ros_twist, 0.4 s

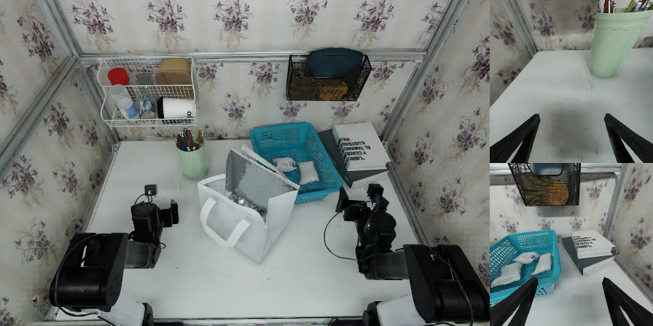R 363 -320 150, 99 -8 -7, -9 -100 -4, 88. L 378 319 77, 91 12 -40, 10 -99 -7, 88. Camera -145 35 886, 65 -1 -76, -1 -100 0

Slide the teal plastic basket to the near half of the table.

right_twist: {linear: {x: 0.002, y: 0.042, z: 0.026}, angular: {x: 0.32, y: 0.30, z: -0.24}}
right_gripper: {position: 0.088}
left_twist: {linear: {x: 0.000, y: 0.000, z: 0.000}, angular: {x: 0.00, y: 0.00, z: 0.00}}
left_gripper: {position: 0.088}
